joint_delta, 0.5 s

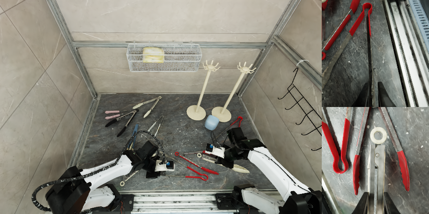R joints 8 63 41 -58 -17 -61, 179 -229 87, 11 32 -94, 94 -34 0, 24. L joints -46 70 32 -25 30 44, 122 56 72, -9 -64 -76, -99 13 0, 14. Camera -115 85 886, 64 -2 -77, -1 -100 1

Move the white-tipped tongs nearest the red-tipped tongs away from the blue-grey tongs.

R507545428618500508476 L500500500500500500501
